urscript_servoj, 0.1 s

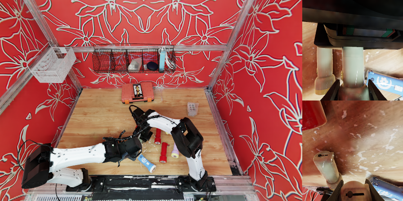R joints 47 114 83 -55 -18 72, 232 13 61, -17 29 -94, -44 -88 -19, 37. L joints -67 80 47 -34 -19 -36, 167 43 90, 45 -22 -87, -44 -90 0, 44. Camera -127 -66 882, 64 1 -77, 0 -100 -1
servoj([0.8137, 1.9864, 1.4572, -0.9617, -0.3097, 1.2624]) # right
rq_move(155) # right
servoj([-1.1774, 1.3890, 0.8189, -0.5848, -0.3371, -0.6364]) # left
rq_move(135) # left

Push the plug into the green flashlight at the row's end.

servoj([0.8097, 1.9830, 1.4611, -0.9654, -0.3185, 1.2593]) # right
rq_move(207) # right
servoj([-1.1797, 1.3935, 0.8250, -0.5990, -0.3351, -0.6298]) # left
rq_move(178) # left
